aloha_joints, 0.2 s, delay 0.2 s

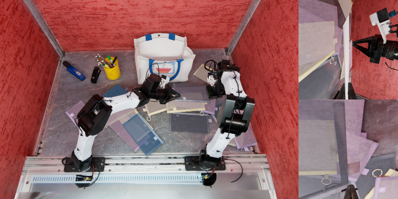R joints -12 105 82 -67 -1 -20, 332 -377 90, 1 0 -100, 12 -99 1, 0. L joints -47 120 82 12 33 -74, 322 -179 138, 11 -91 -39, 4 -39 92, 3. Camera -142 -30 982, 47 0 -88, -1 -100 -1
[-0.825, 2.099, 1.428, 0.204, 0.579, -1.292, 0.03, -0.214, 1.825, 1.428, -1.164, -0.024, -0.340, 0.00]

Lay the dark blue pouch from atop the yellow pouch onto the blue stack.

[-0.828, 2.094, 1.420, 0.205, 0.583, -1.299, 0.00, -0.214, 1.825, 1.428, -1.164, -0.024, -0.340, 0.00]
